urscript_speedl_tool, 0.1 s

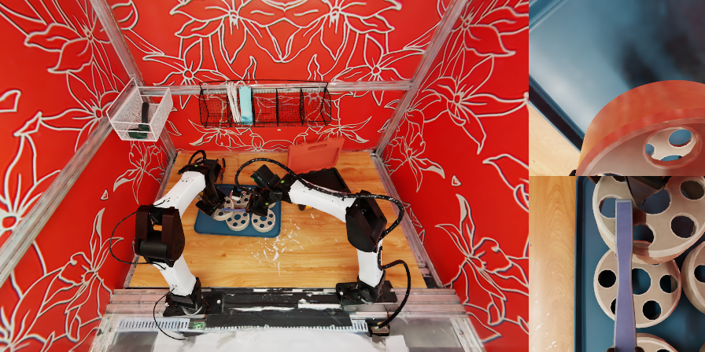R -77 729 431, -60 79 7, 11 0 99, 12. L -217 764 444, 1 100 1, 61 -1 79, 41. Camera 865, -2 77 64, 100 2 0

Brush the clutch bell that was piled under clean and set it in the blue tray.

speedl(in_tool([-0.056, -0.047, 0.011, 0.11, -0.16, 0.03]), a=5) # right
rq_move(255) # right
speedl(in_tool([0.002, 0.002, -0.005, -0.02, 0.01, 0.13]), a=5) # left
rq_move(198) # left
